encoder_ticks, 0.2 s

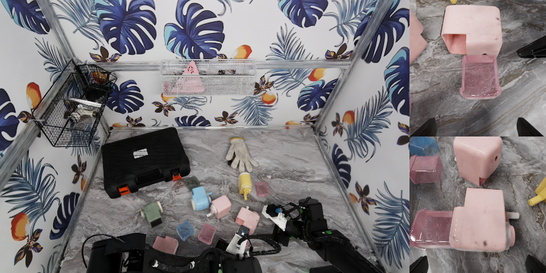R joints 7 53 14 -12 -42 -40, 200 -167 65, 38 72 -58, 88 -47 -1, 92. L joints -87 97 51 -16 -35 -46, 120 -57 63, 60 -35 -72, -51 -86 0, 76. Camera -96 56 872, 67 -1 -74, -2 -100 0
2128,2650,2210,1908,1570,1596,92,1053,3152,2633,1870,1648,1520,76

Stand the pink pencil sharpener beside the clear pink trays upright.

2128,2650,2210,1908,1570,1596,92,1045,3187,2668,1856,1619,1497,76
